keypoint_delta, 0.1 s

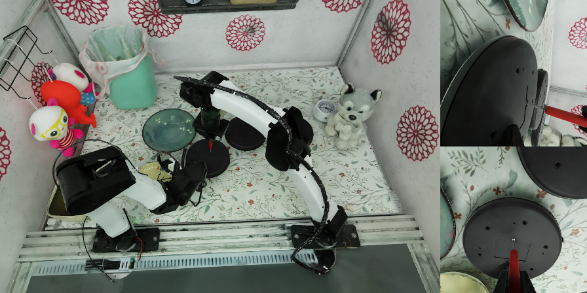R -47 719 502, -3 100 3, 91 4 -42, 9. L -78 787 444, 30 44 85, 19 -90 40, 0. Camera 832, -2 84 55, 100 2 0

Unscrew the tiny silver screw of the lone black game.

R497501496506500487493499509 L497504498499504498498503498
